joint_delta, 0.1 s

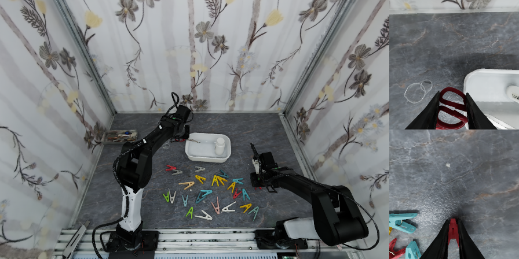R joints 11 79 32 -24 2 5, 258 -260 14, 33 3 -95, 9 -100 0, 16. L joints -24 119 100 -44 -8 -20, 479 122 114, 48 -4 -88, -5 -100 2, 44. Camera -127 56 891, 64 -1 -77, -1 -100 0

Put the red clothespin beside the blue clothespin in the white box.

R501459546421506505484 L458529543467481472456
